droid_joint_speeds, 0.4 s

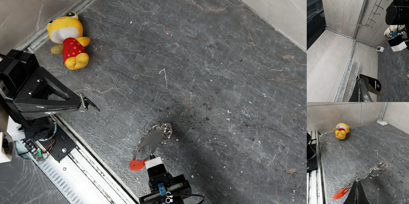R joints 63 58 30 5 -1 -2, 157 6 191, 40 83 -39, 90 -43 2, 1. L joints -17 24 51 -23 43 68, 127 147 407, 50 -87 4, -29 -21 -93, 2. Camera 145 -2 750, 19 18 -97, 70 -71 0

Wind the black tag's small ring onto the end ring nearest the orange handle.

[0.25, -0.20, 0.25, -0.27, 0.24, 0.05, 1.00, -0.66, 0.04, -0.12, 0.15, -0.57, 0.03, 1.00]
